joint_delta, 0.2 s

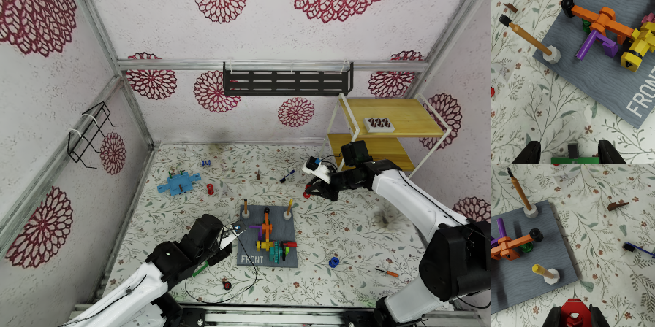R joints 11 96 77 -44 -37 -48, 367 -131 184, 25 64 -72, 93 -37 -1, 24. L joints -39 50 33 -33 -5 25, 210 154 139, 56 -34 -75, -78 -52 -35, 43. Camera -74 76 833, 65 2 -76, 2 -100 -1

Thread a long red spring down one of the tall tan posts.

R564458504528542594476 L500500500500500500499
